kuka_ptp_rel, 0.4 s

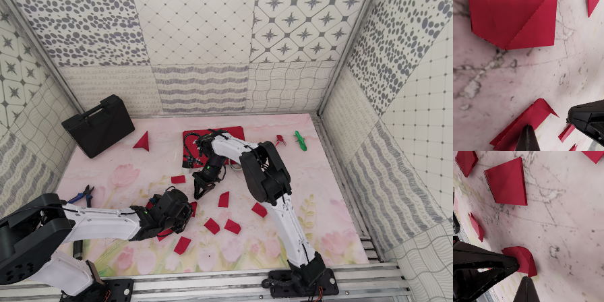R joints 34 137 108 -72 -42 -17, 288 19 32, -49 49 -72, 51 -51 -69, 0. L joints -52 91 33 7 -12 -102, 240 44 15, 51 -37 -77, 62 -45 63, 0. Camera -106 -68 794, 62 -3 -79, -5 -100 0

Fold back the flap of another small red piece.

R: PTP_REL {A1 0.15, A2 -0.13, A3 -0.09, A4 0.03, A5 0.15, A6 0.15}
L: PTP_REL {A1 0.07, A2 -0.01, A3 0.21, A4 -0.48, A5 0.15, A6 -0.03}
